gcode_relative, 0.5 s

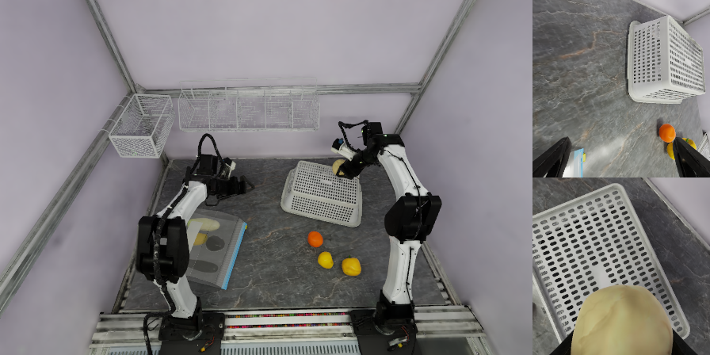R 504 -250 188, 35 33 -88, 74 -67 5, 65. L 429 156 164, 39 -63 -67, -21 -77 60, 95. Camera -116 78 886, 64 -2 -77, -2 -100 0

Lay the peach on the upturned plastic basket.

T1 G91 G1 X12.9 Y-3.0 Z-17.3 A0.0 B0.3 C-0.7 S60.8
T2 G91 G1 X0.0 Y0.0 Z0.0 A0.0 B0.0 C0.0 S96.0
